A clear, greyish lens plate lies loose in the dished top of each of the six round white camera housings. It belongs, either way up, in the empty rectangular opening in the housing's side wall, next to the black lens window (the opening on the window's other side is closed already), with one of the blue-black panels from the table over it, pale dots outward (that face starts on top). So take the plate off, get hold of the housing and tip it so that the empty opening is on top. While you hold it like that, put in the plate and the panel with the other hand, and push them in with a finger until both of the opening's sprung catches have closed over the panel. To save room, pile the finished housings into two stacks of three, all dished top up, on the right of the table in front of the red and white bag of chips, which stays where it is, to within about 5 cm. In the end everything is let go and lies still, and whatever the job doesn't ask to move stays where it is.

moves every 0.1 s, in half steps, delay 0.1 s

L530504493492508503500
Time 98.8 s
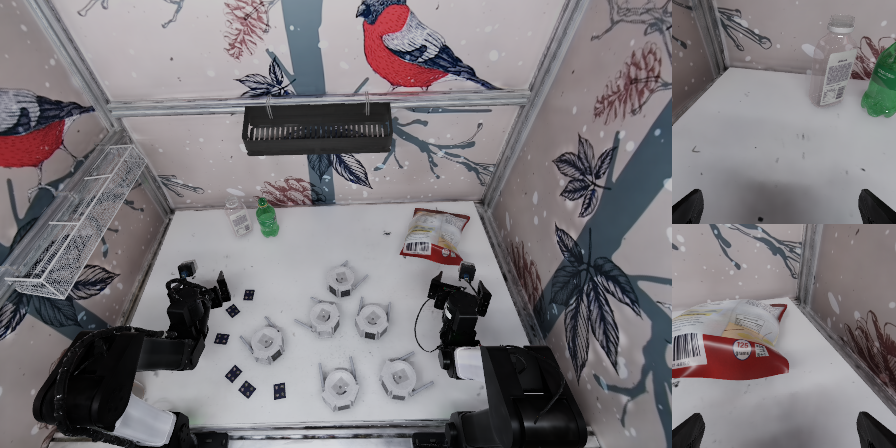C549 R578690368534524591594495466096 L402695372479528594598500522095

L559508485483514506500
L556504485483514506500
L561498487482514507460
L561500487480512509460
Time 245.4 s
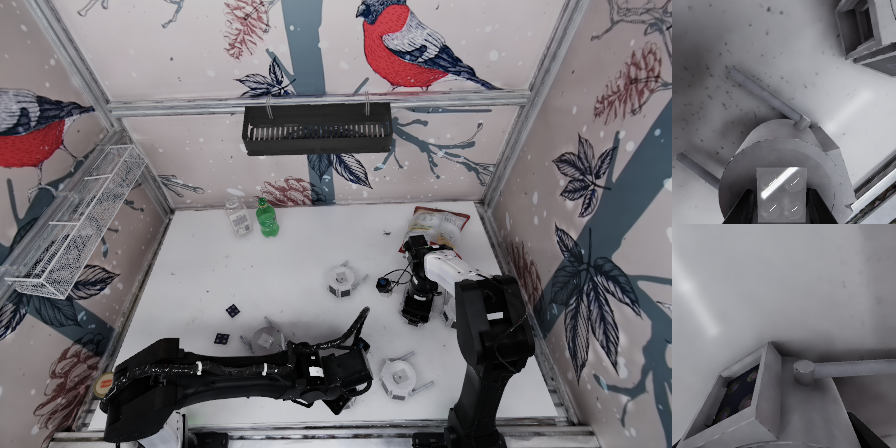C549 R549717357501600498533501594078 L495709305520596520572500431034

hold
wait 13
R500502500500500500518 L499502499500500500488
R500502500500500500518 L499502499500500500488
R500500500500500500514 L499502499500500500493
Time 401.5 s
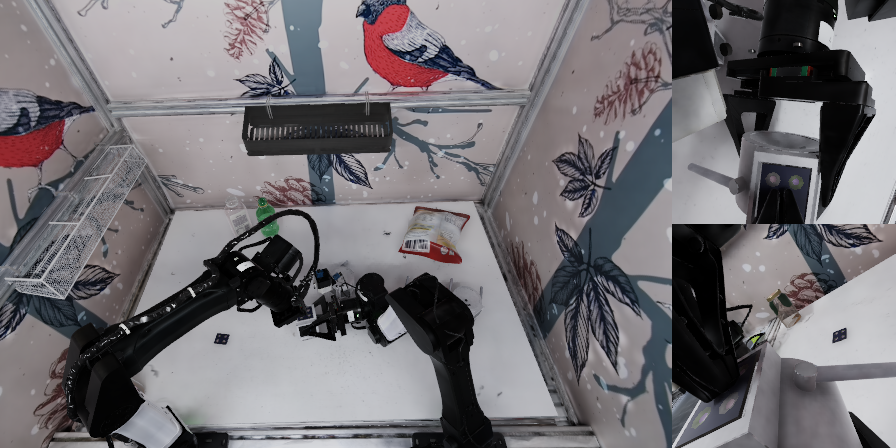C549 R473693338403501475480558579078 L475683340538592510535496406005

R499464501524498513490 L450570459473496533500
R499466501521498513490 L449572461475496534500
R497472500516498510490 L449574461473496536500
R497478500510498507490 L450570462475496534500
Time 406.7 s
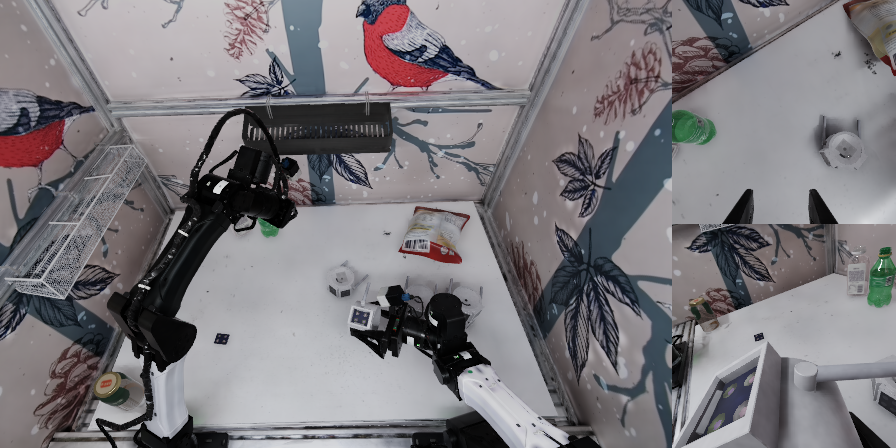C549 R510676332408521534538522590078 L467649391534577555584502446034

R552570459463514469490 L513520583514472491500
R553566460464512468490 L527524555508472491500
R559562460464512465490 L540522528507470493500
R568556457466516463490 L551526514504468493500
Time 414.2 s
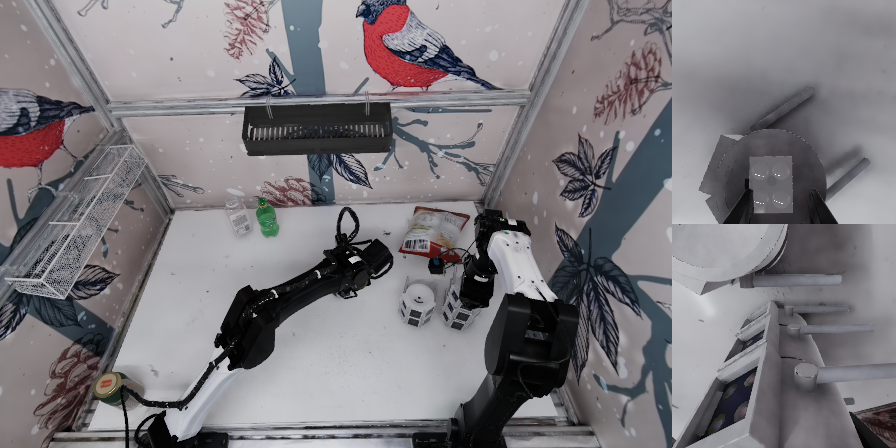C549 R579692355500600499534501594078 L500707378487583554597501523034

R501512496 L489504500
R501508496 L492500500
L499492501
L501490501
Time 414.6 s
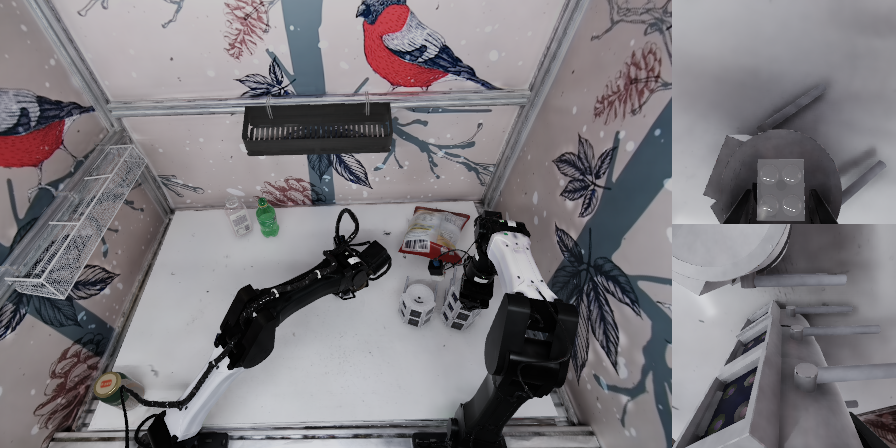C549 R579693355500600499534501594078 L498709378485584553597502524034

L503490500
L503490500
L501490501
L501490501
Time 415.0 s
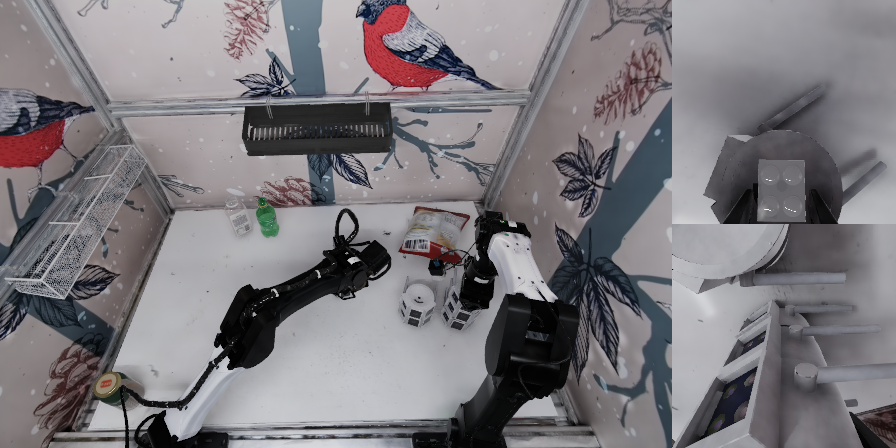C549 R579693355500600499534501594078 L498709378485584553597502525034

L503490500
L503490500
L501490501
L501492501
L501490501
L500492500
L500492500
L500494500
L500494500
L500494500
L500494500
L500494500
L500496500
hold
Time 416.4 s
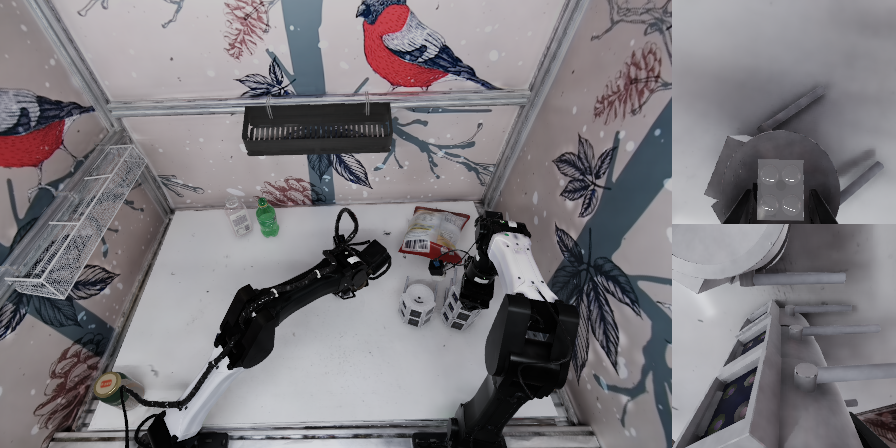C549 R579693355500600499534501594078 L498708378485583553597502525034

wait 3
L497500500
L496500501
L497506500
L496514499
L497522497
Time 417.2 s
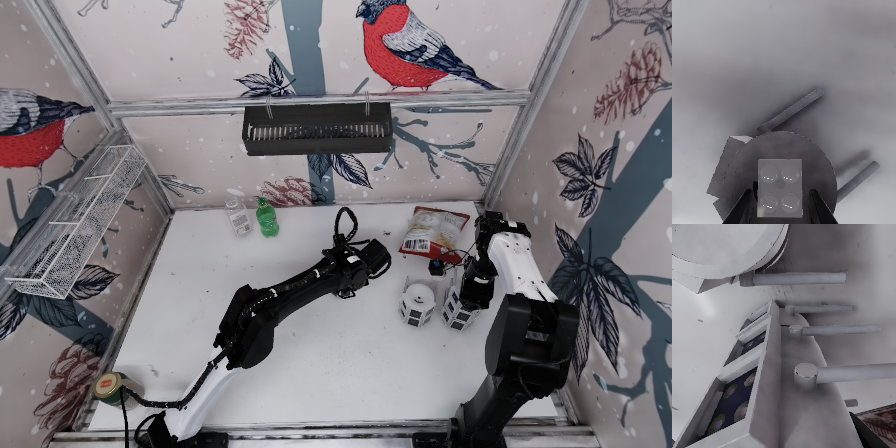C549 R579693355500600499534501594078 L498707378486583553597501525034

L497528497
L500524500
L500518500
L500516500
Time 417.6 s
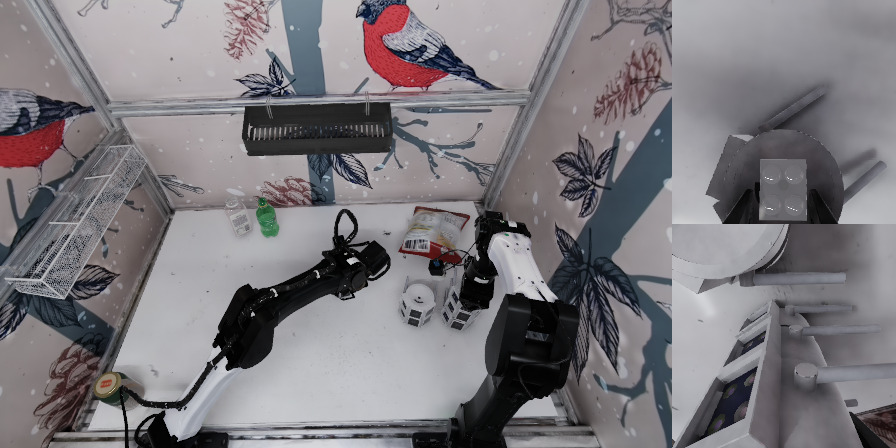C549 R579693355500600499534501594078 L498709378485583553597501525034

L499516499
L497516500
L497514500
L499512499
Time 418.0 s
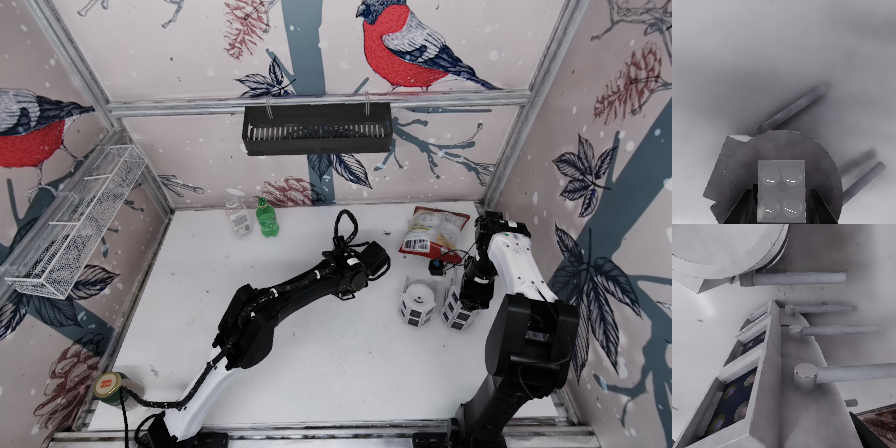C549 R579693355500600499534501594078 L498709378486583554597501525034

L499512499
L499512499
L499512499
L499512499
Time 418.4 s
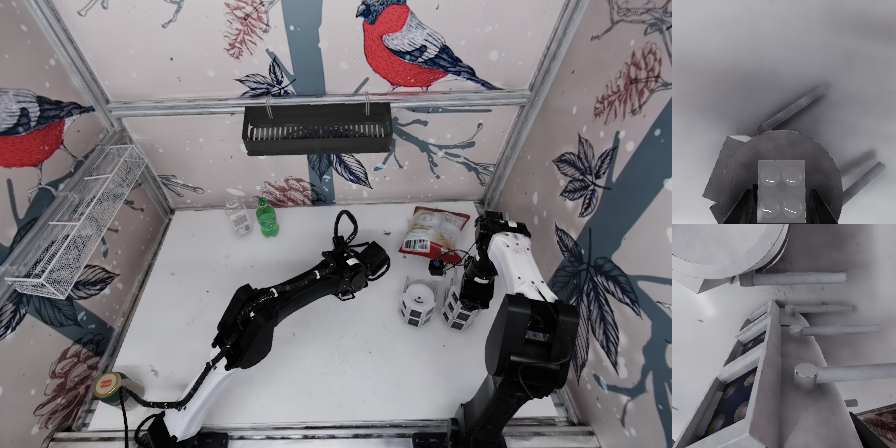C549 R579693355500600499534501594078 L498709378486583554597500525034

L499512499
L499510499
L499510499
L500510497
L499510499
L499510499
L499510499
L499510499
L500508497
L499508499
L499508499
L499508499
L499508499
L499508499
R499504499499500501518 L500508497499500501488
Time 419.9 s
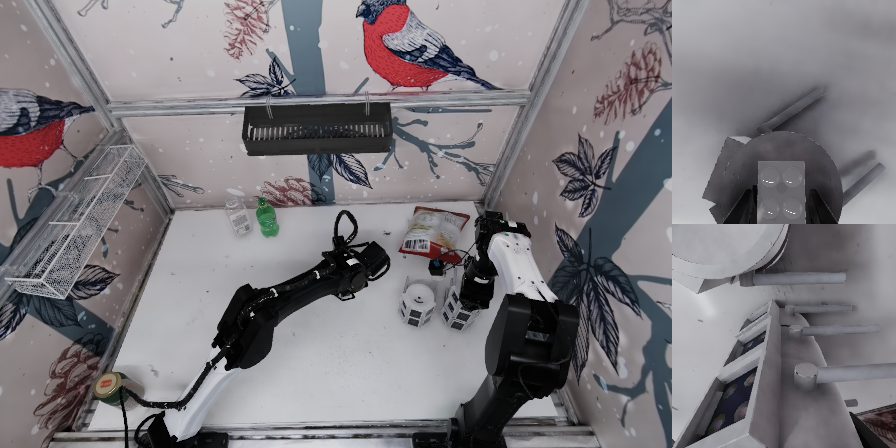C549 R579693355500600499534501594078 L498709378486583554597500525034

R499504499499500501518 L500508497499500501488
R499502499499500501514 L499506499499500501493
L499506499499500501495
L499506499499500501495
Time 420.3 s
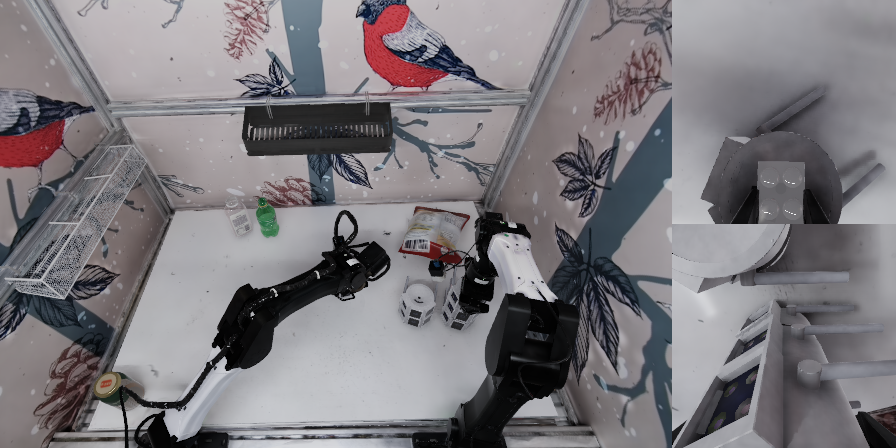C549 R579694354500600499534501594094 L498709378486583554597500525027

L499506499499500501495
L499506499499500501505
L499506499
L499506499
L499506499
L499504499
L499506499
L499506499
L499504499
L499506499
L499506499
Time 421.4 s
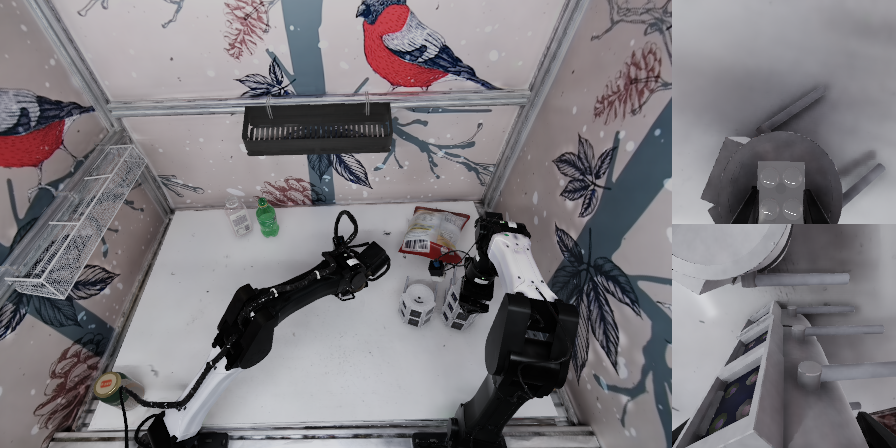C549 R579694354500600499534501594094 L498709378486583554597500525027

L499504499
L499504499
L500480500503500497500
L501456501504500493500
R499476499 L504426501508500489500
R499452496497500500500 L506396503514500483500
R500426497 L494384497514514483500
R499416493 L482372490514528483500
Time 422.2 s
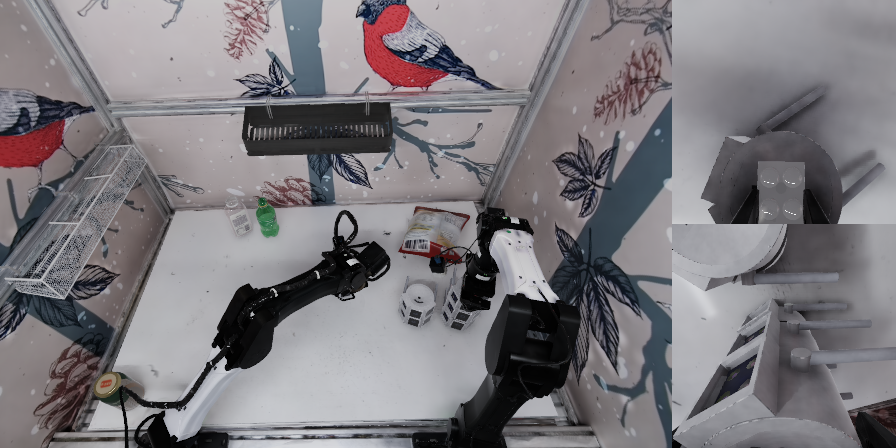C549 R579689356500600500534500594094 L498709378486583554597501524027

R467446496496504501500 L477368492515536484500
R438478500494506503500 L486368503518538481500
R417502505493510504500 L496380507518538481500
R410510515497514503500 L497396503517540483500
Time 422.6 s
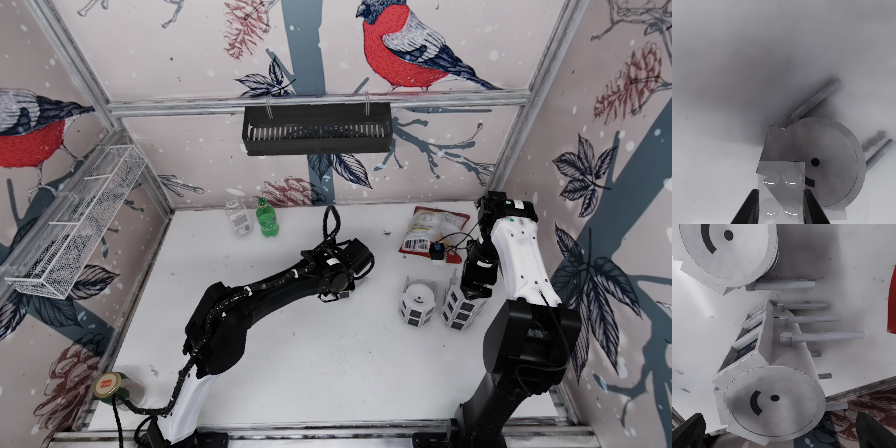C549 R575679357500600501534499594094 L490701373494585553599501510027

R415512523500520503500 L494402500517540486500
R417514528503522503500 L493400499517540486500
R441512526504520501500 L501400507518530484500
R439512530506520503500 L503398506520530483500
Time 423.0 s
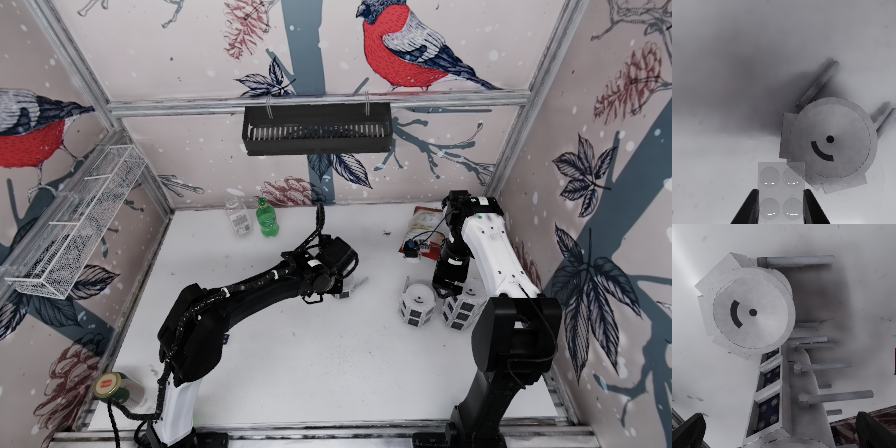C549 R561681359499600498537502593094 L486699371502586551600501493027

R434514533509520503500 L499402501520532483500
R420516539509520503500 L489404494517536486500
R434514530509516503500 L494404503518528484500
R434514533509518503500 L497400506520528483500
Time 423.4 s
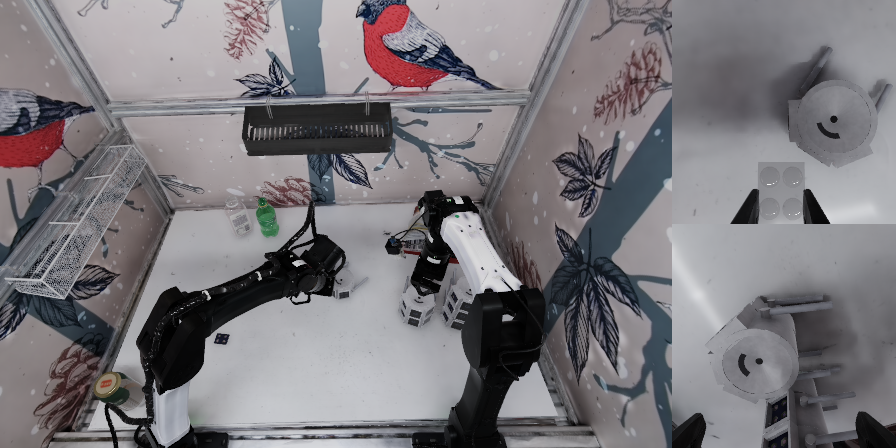C549 R552683362498600499541502591094 L482697369509587548598501481027

R432514534509520503500 L497404500518532484500
R421518540509520503500 L490408493517536486500
R437516533509516503500 L494410500518528484500
R435516532509516503500 L494408500520530486500
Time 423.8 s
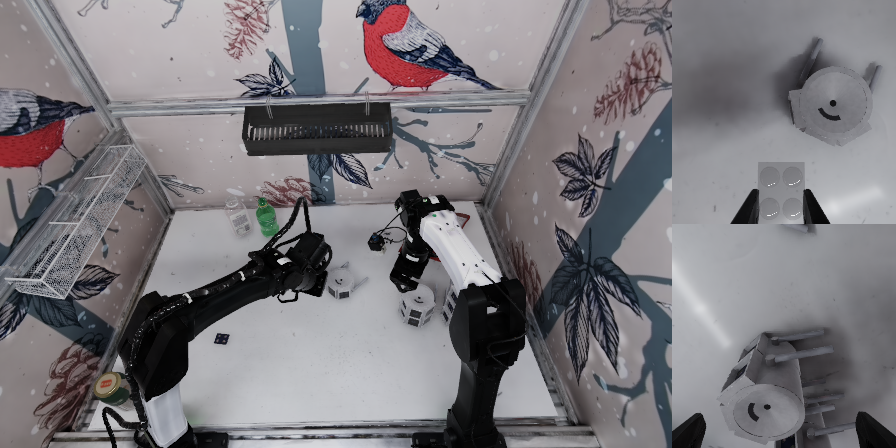C549 R539686366497600501546501589094 L478693367516588545594499467027

R432516534509518503500 L493408496520532486500
R418518540510520504500 L489410492520536486500
R432518532509516503500 L491412497520528486500
R434520530509516503500 L493410496520530486500
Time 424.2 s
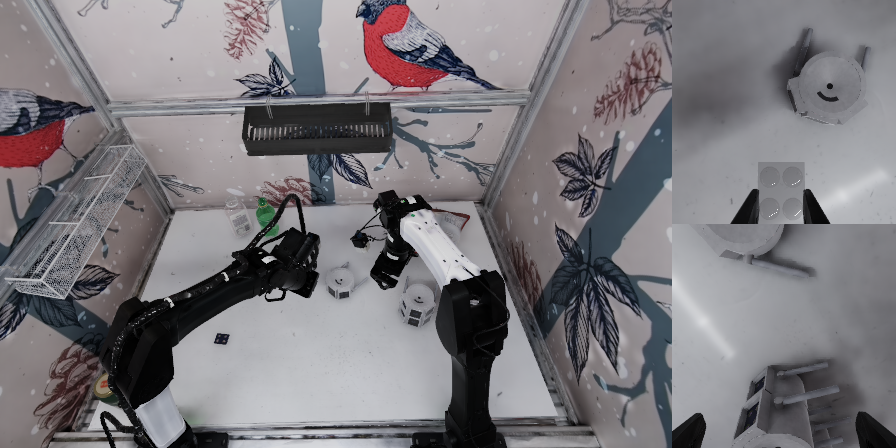C549 R529689370497600502551500586094 L474690365523588542589499455027

R434520533509518503500 L491414492518534487500
R420522542510518504500 L481416485517538489500
R435520532509516503500 L487420487517530489500
R434522530509516503500 L487418485517530489500
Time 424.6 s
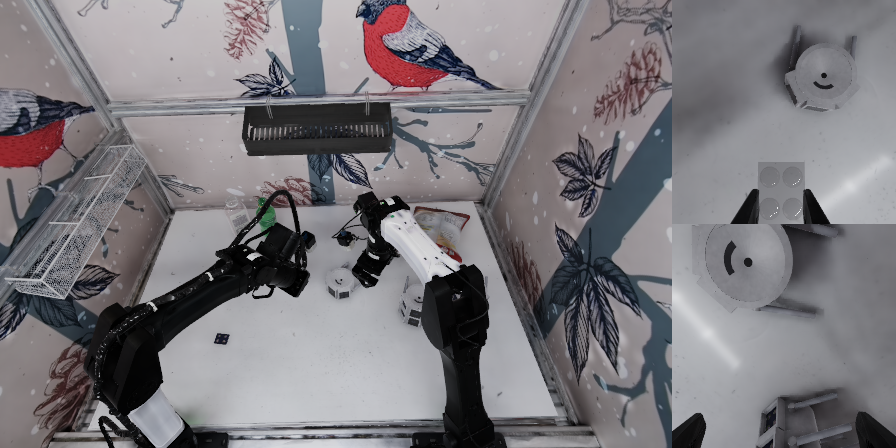C549 R518693373496600503555500584094 L471687364529587539582498443027

R438520529507516501500 L489420483515532490500
R435520534509516503500 L487424482515532490500
R439524527507514501500 L486424483515530490500
R461518517506512500500 L494426489517522489500
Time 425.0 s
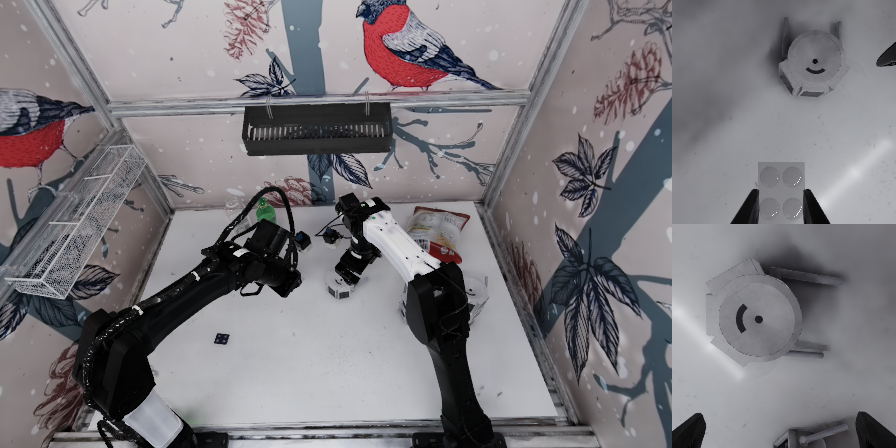C549 R508696377494600505559499581094 L467684362534588534575497434027

R470516519506512500500 L496426487517522489500
R475514520508512500500 L497426489517522489500
R475516520508510500500 L494424492517522489500
R473518516507508499500 L496422493518520487500
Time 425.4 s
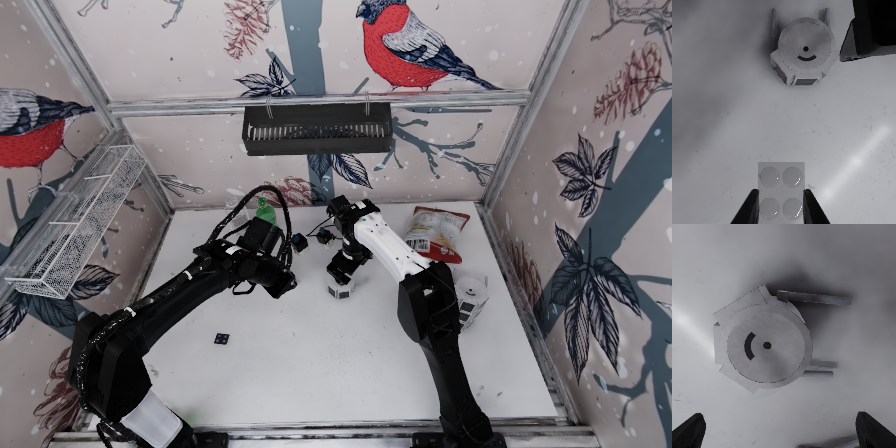C549 R504699378494600505562500579094 L465684360536589529569496427027

R475516517507508499500 L499420496520518486500
R478514520508508500500 L503416497523518486500
R479514519508506500500 L501414499523516486500
R479512519508506500500 L503414500523516486500
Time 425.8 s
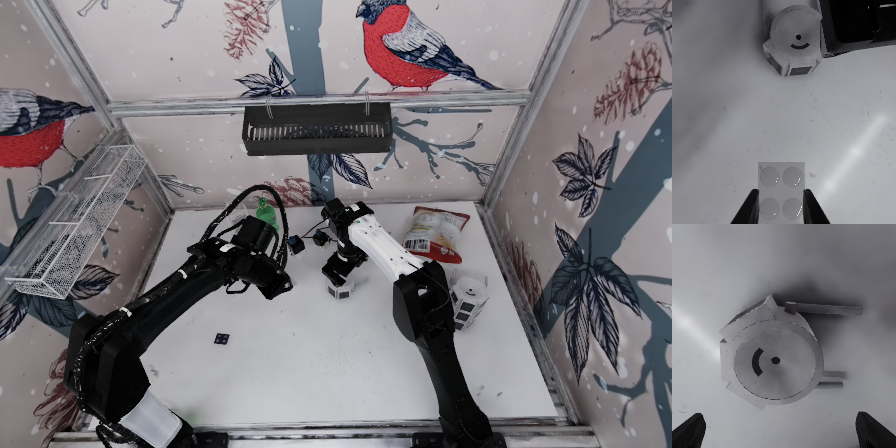C549 R501701378494600504563500578094 L463683359538589525564495423027

R480510520508506500500 L504416501523512486500
R483508517508506500500 L507418504523510486500
R489506514508504500500 L510420504523508486500
R492504514508504500500 L510420507523506486500
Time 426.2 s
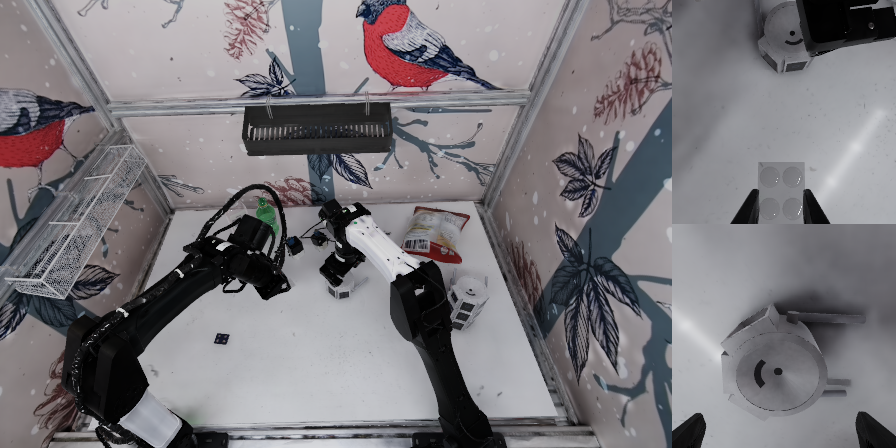C549 R500702379494600505564500577094 L462683358539589523560494421027

R492504514507504499500 L510420507523504486500
R493504513507504499500 L509420508523504486500
R493504510506502500500 L509428508521502487500
R496504507 L506448506515502490500
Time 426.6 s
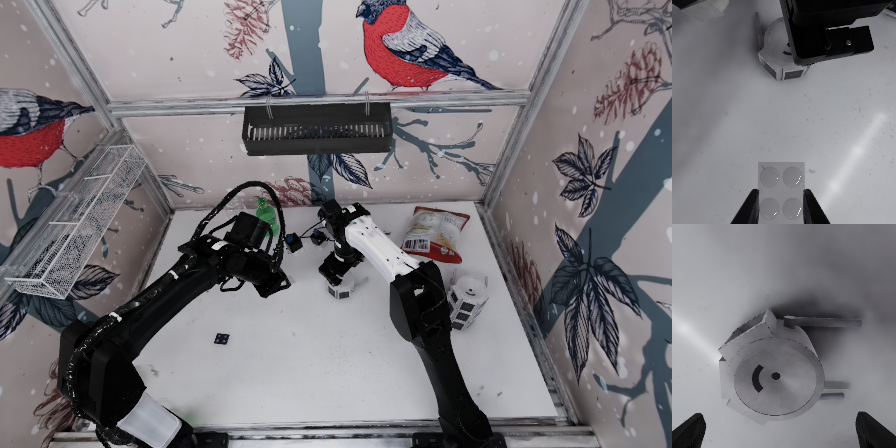C549 R499702380494600507565499576094 L463677359542587527559496419027

R499504504 L504476504508502494500
R503504500 L504498504
R503504497 L501506504
R503504494 L501506504
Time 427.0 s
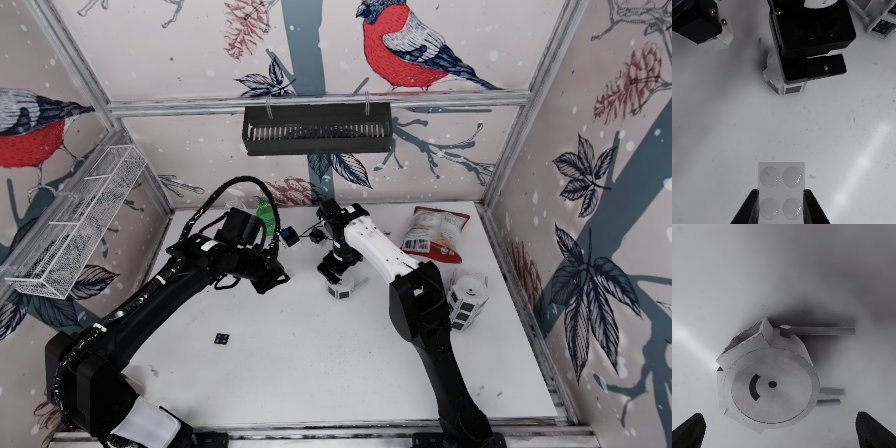C549 R498702381493599509565497576094 L463672359546583531558498419027

R503502494 L500508503
R501502496 L500508500
L500508500
L499510499
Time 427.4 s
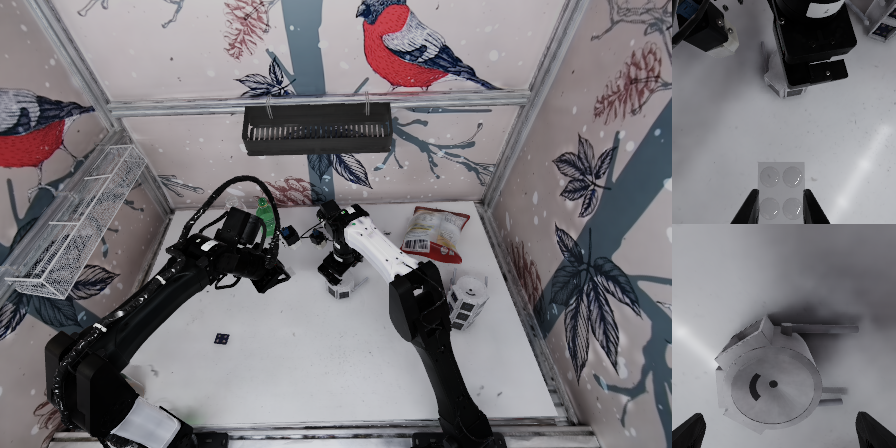C549 R499703380494599508565498576094 L464671359546583532558499419027

L499510499
L499510499
L499510499
L499508499
L500506500
L500504500
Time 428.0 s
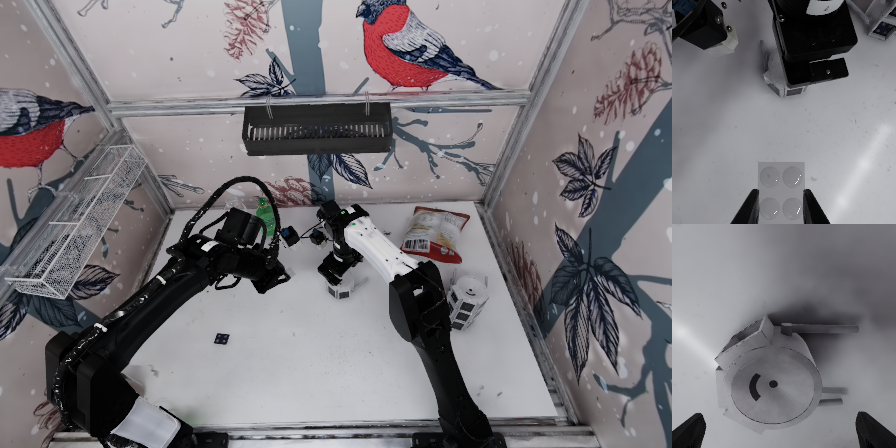C549 R499703380494599508565498576094 L463672359546583532558499419027

hold
hold
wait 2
R493522499494506497500
R489540497491512494500
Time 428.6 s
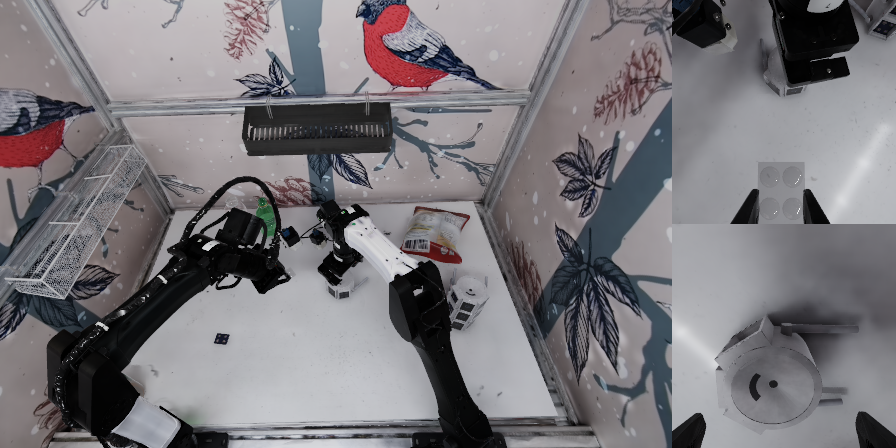C549 R499703380494599508565498576094 L464672359546583531558499419027

R487546496489512494500
R496552490487510493500
R503544491490506493500
R504534496493504496500
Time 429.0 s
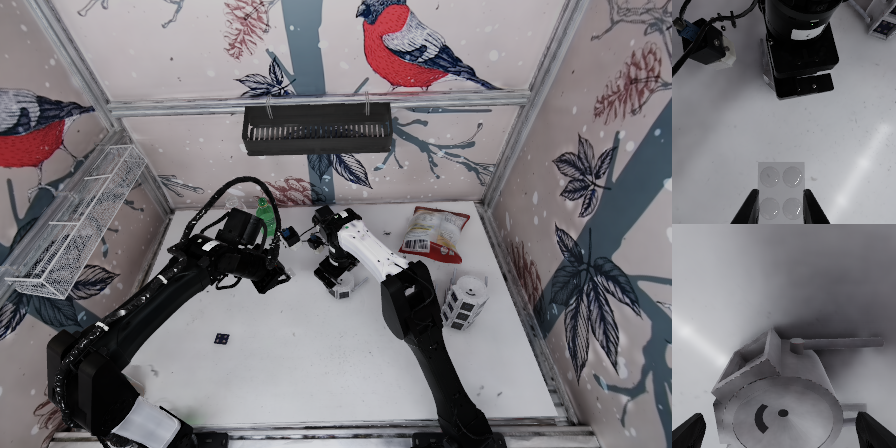C549 R496710380496600504568499573094 L464672359546583531558499419027

R504524499494502497500
R504524499494502497500
R503526500493502496500
R503524500493502496500
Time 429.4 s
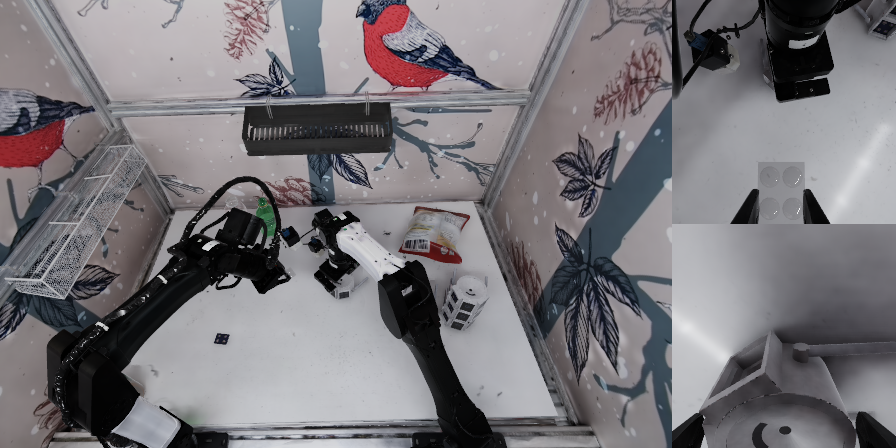C549 R497713380498600502568500573094 L464672359546583531558499419027

R504524499493502496500
R508518494493502496500
R508518494496502496500
R507516496
